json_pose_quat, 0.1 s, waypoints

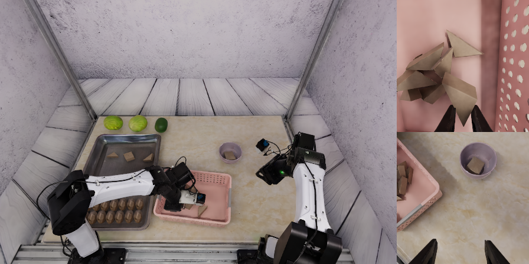R 266 -312 190, 43 37 -82, 64 -77 -1, 54. L 186 1 61, 6 -27 -96, -99 14 -10, 16. Camera -166 -79 887, 67 2 -74, 1 -100 -2
{"right": {"position": [0.266, -0.312, 0.190], "rotation": [0.104, -0.898, -0.325, -0.279], "gripper": 0.054}, "left": {"position": [0.186, 0.001, 0.061], "rotation": [0.066, 0.646, -0.751, 0.120], "gripper": 0.016}}

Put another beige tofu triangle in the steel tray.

{"right": {"position": [0.266, -0.312, 0.191], "rotation": [0.103, -0.898, -0.325, -0.278], "gripper": 0.055}, "left": {"position": [0.187, -0.001, 0.067], "rotation": [0.068, 0.645, -0.750, 0.130], "gripper": 0.014}}
